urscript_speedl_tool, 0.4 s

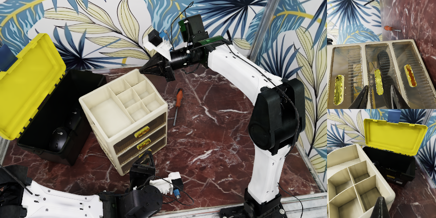R -60 477 510, -94 33 -8, -10 -3 99, 0. L -46 635 295, 16 22 96, -6 97 -22, 33. Camera 774, 0 80 60, 100 0 0

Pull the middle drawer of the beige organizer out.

speedl(in_tool([0.000, 0.000, 0.000, 0.00, 0.00, 0.00]), a=5) # right
rq_move(255) # right
speedl(in_tool([-0.021, -0.004, 0.035, 0.02, 0.05, 0.01]), a=5) # left
rq_move(163) # left
